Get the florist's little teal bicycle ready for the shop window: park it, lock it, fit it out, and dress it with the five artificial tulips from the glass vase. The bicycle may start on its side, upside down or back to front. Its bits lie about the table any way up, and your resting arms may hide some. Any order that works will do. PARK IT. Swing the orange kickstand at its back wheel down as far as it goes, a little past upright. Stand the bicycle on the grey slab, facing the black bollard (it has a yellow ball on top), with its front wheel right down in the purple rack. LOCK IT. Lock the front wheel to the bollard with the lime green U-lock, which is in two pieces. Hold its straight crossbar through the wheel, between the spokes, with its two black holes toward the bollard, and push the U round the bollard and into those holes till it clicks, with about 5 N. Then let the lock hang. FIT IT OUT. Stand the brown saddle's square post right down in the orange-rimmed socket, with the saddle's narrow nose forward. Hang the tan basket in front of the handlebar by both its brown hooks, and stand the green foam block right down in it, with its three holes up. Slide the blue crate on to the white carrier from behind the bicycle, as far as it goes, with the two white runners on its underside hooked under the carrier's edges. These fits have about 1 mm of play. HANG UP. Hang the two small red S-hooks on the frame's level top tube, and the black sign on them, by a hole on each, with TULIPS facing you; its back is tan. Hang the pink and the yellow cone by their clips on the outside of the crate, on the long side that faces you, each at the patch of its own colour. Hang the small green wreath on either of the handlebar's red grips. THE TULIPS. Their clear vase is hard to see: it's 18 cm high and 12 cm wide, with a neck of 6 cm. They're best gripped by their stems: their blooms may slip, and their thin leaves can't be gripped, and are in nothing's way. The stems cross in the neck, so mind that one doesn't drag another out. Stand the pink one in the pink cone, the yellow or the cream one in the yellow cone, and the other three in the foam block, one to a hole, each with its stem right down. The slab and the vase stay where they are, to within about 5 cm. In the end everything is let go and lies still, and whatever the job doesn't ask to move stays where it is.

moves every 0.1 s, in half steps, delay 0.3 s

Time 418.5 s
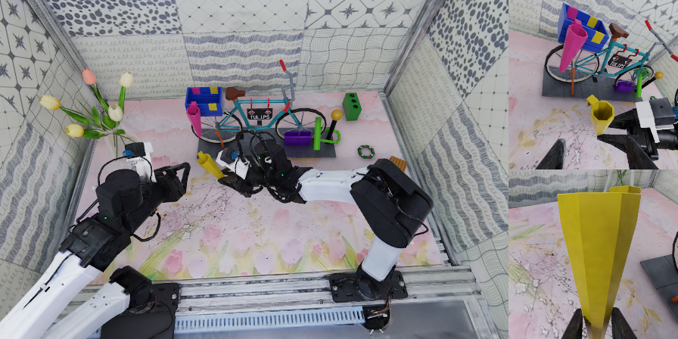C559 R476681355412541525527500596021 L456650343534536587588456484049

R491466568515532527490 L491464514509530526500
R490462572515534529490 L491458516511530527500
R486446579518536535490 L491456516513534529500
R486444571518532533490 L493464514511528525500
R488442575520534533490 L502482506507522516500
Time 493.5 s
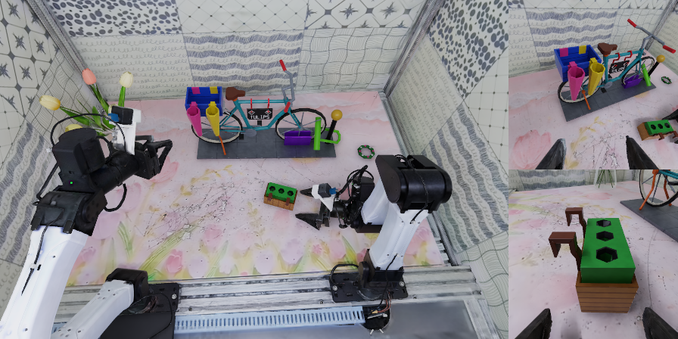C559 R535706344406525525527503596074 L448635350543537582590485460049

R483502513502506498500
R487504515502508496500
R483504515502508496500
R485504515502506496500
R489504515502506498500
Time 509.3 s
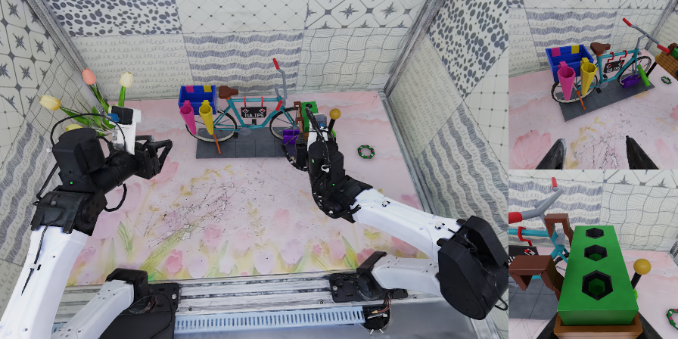C559 R540657374499525597600495502050 L448635350543537582590485460049

hold
R496498500
R496498500
R496498500
R496498500
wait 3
R497484514
R497472528
R494464542
R491464552
R489478554
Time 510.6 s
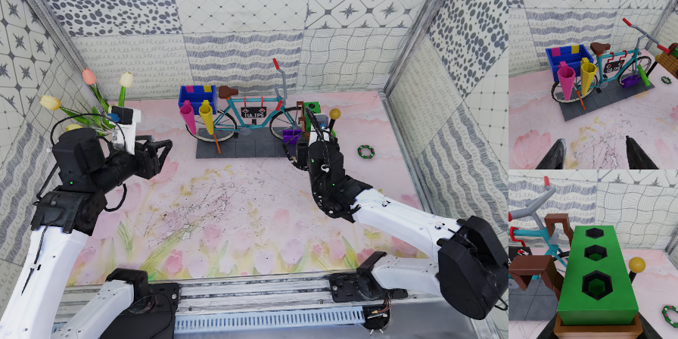C559 R542657374502525597600495499050 L448635350543537582590485460049

R487488553496496496490
R485490555496496494490
R485490555498496494490
R483492557498496496490
R483494559498496496490
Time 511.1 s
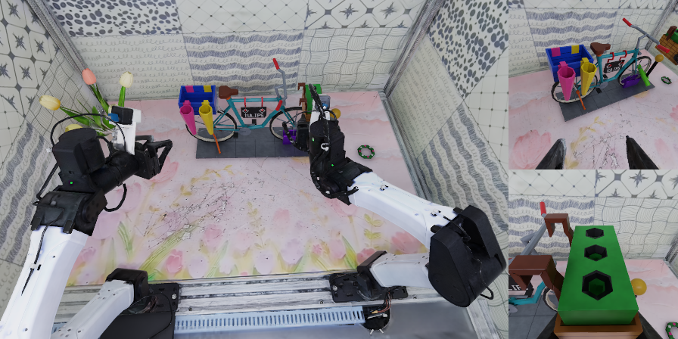C559 R541649384503523597600498498050 L448635350543537582590485460049

R479498559
R477502557
R482506541
R480512531
R479512525
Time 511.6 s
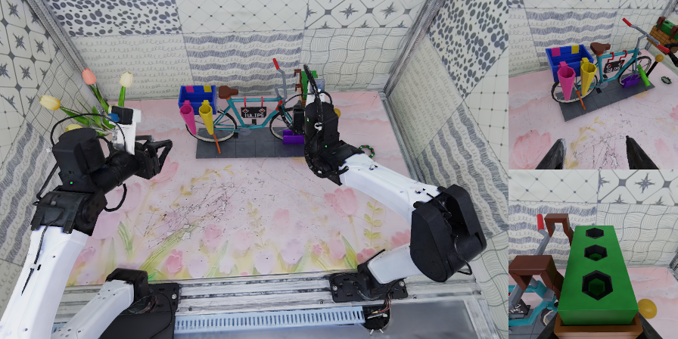C559 R539647394503523597600497497050 L448635350543537582590485460049

R479510523
R477506519
R479504513
R477500511
R473500511
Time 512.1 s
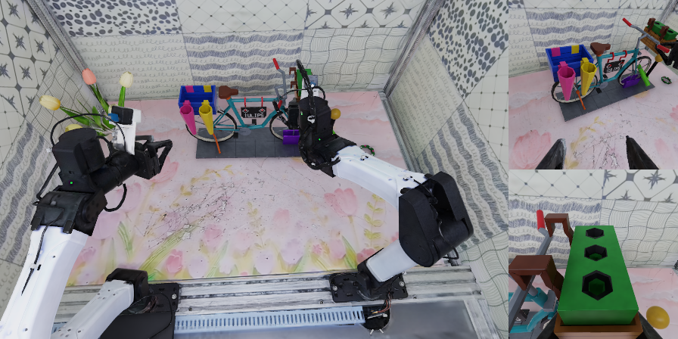C559 R537650399503526597600496498050 L448635350543537582590485460049

R473502511
R473502511
R479498511
R486494509
R488490509
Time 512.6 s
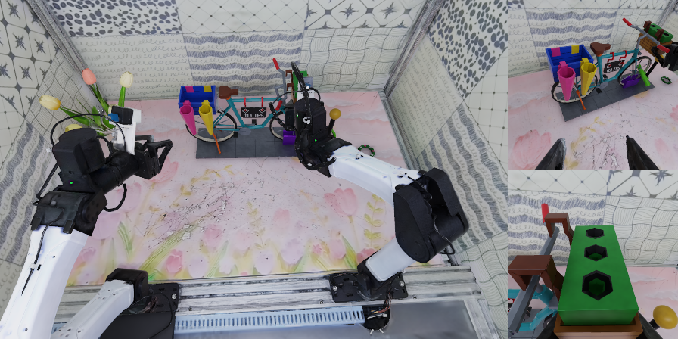C559 R535652399502526596600495499050 L448635350543537582590485460049

R490490509
R490490509
R488492509
R490494507
R494498504
hold
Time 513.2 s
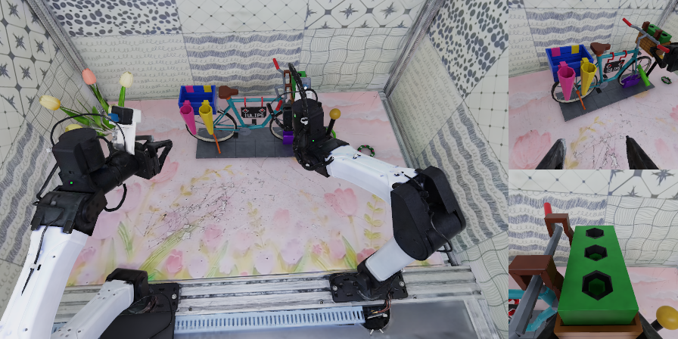C559 R533652399503526597600495499050 L448635350543537582590485460049

hold
hold
R498500500498502498490
R498502498
R498502498496500496490
R496504496494498496490
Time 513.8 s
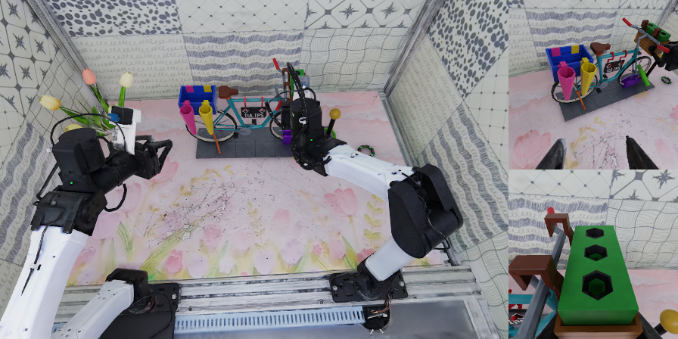C559 R533652400503524597600495498050 L448635350543537582590485460049

R496508496494498496490
R496512496494498496490
R494516496496498498490
R494518496
R494522496496496498490
